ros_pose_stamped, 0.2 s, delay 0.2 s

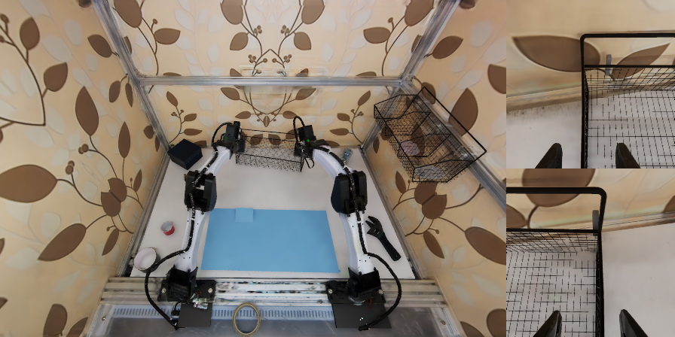R 618 -186 102, 66 -8 -75, -13 -99 -1, 43. L 658 148 113, 75 -12 -65, -15 -99 0, 40. Camera -134 60 880, 63 1 -77, 1 -100 0
right_pose: {position: {x: 0.6179, y: -0.1862, z: 0.1025}, orientation: {x: 0.933, y: -0.064, z: 0.354, w: 0.021}}
right_gripper: {position: 0.0435}
left_pose: {position: {x: 0.6579, y: 0.1485, z: 0.1125}, orientation: {x: 0.905, y: -0.069, z: 0.418, w: 0.035}}
left_gripper: {position: 0.0399}

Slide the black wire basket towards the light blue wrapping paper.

right_pose: {position: {x: 0.6236, y: -0.1922, z: 0.0767}, orientation: {x: 0.937, y: -0.072, z: 0.341, w: 0.024}}
right_gripper: {position: 0.0438}
left_pose: {position: {x: 0.6701, y: 0.1509, z: 0.0798}, orientation: {x: 0.905, y: -0.072, z: 0.418, w: 0.031}}
left_gripper: {position: 0.0400}
